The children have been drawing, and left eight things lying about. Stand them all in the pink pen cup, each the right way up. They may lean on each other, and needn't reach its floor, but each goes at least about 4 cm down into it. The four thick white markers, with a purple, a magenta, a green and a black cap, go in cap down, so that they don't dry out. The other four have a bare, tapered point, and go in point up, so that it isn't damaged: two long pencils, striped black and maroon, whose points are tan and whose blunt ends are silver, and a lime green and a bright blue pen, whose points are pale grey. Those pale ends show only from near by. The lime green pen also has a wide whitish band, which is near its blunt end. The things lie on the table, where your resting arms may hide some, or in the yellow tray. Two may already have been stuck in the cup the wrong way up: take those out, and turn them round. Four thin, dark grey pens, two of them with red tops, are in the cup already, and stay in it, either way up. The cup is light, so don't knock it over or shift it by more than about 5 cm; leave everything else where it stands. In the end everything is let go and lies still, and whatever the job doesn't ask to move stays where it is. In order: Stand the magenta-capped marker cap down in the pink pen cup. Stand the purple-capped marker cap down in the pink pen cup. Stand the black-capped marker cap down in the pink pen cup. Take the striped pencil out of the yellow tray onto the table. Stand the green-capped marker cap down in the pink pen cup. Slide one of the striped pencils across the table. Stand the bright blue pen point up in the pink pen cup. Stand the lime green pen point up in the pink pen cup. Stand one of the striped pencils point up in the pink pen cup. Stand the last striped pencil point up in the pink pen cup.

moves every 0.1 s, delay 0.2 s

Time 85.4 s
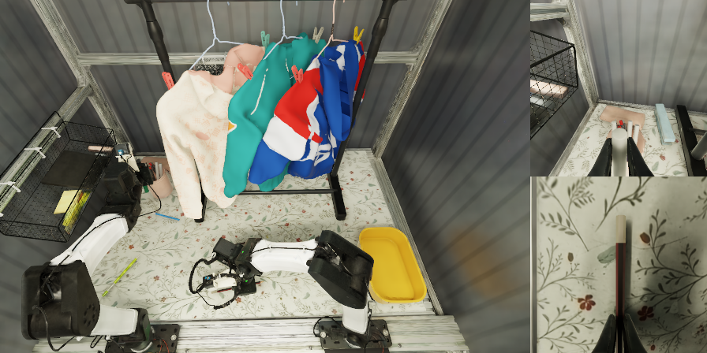C550 R474720317477597496480499598008 L389656398473520594596506527012

R497504495498498501492
R497501495
R498501495
R498501495
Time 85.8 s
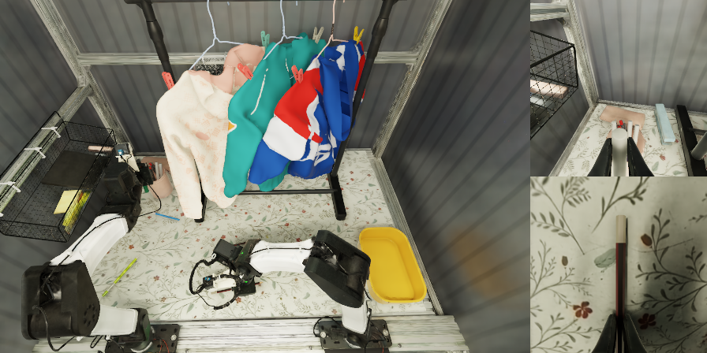C550 R473722318477597496480499598008 L389656398473520594596506527012

R498501495
R498501495
R499501496
R499500497
hold
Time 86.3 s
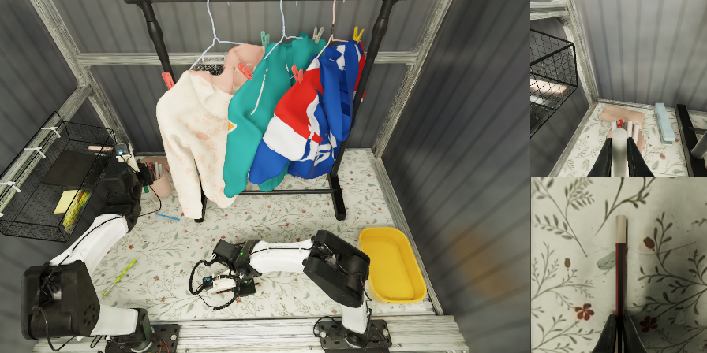C550 R473722317476597495479500598008 L389657398473521594596506527012

hold
hold
hold
hold
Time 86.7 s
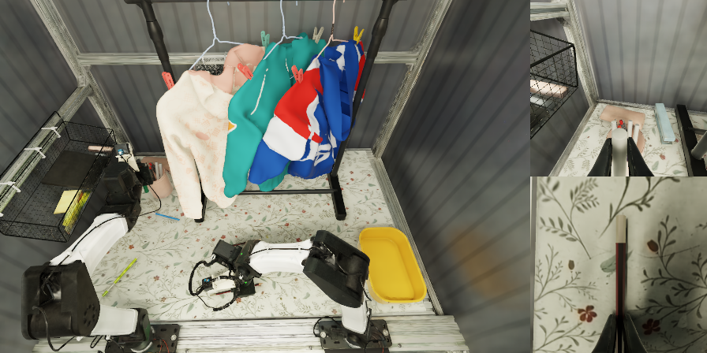C550 R472722316476597494478501598008 L389656398473521594596506527012

L497499510500499500490
L494498521500498500490
L491497533500496499490
L489498538500495499490
L487498539500494499490
L485500539500493499490
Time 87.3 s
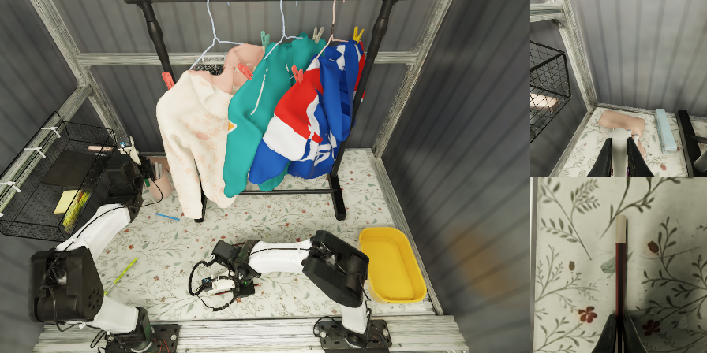C550 R472722316476597494478501598008 L389656406472521594596506527012

L484503538499493499490
L485505529499493499490
L487517520498494499490
L487526514498495500490
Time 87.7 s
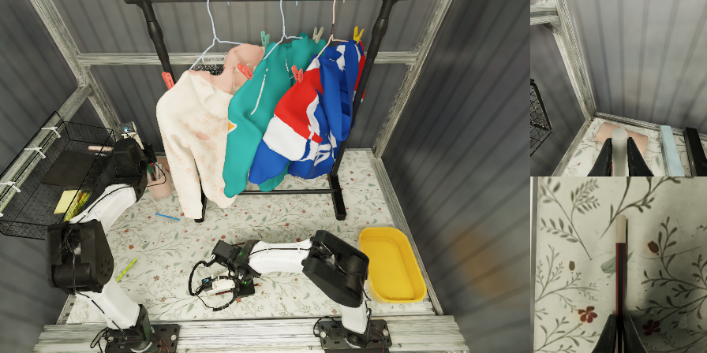C550 R472722316476597494478501598008 L386655421468520593595505531012

L489535505499496500490
L491538498501497500490
L493536491502497500490
L493534490502497500490
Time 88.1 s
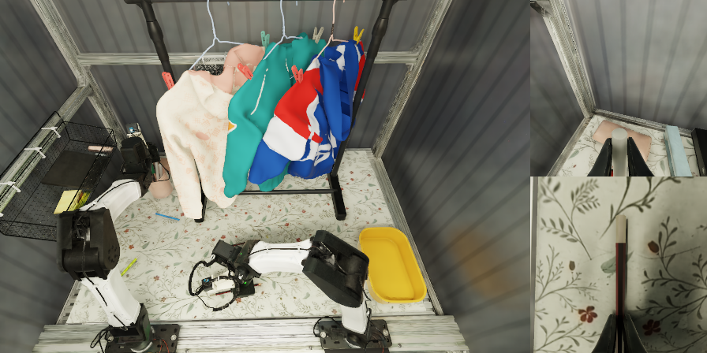C550 R472722316476597494478501598008 L385663425466524591594505534012

L493526492503498501490
L494522493503498501490
L494519493503498501490
L494517494502498501490
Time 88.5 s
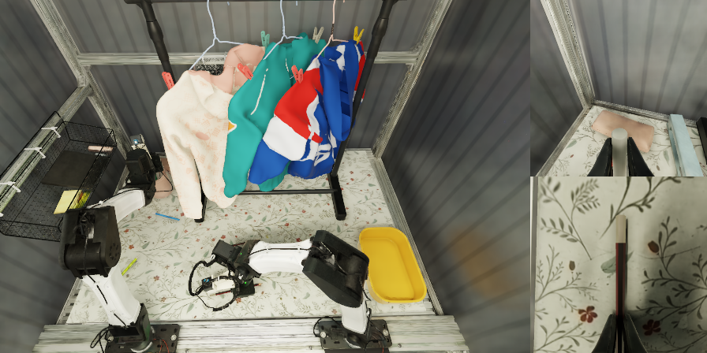C550 R472722316476597494478501598008 L385673423466524591594505534012

L494517494
L494515494
L494516493
L494517493
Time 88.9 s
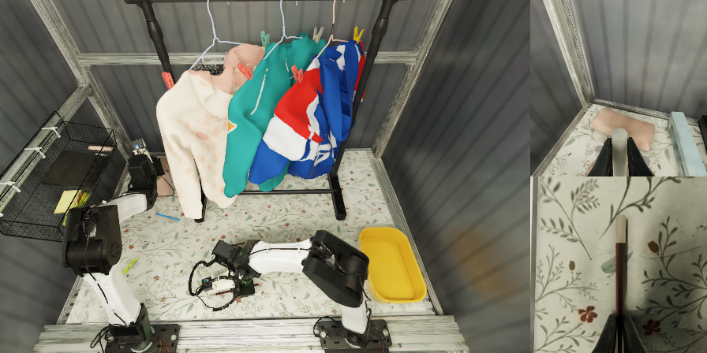C550 R472722316476597494478501598008 L385676422466522591594504534012

L494518493
L495518493
L495516494
L495514494
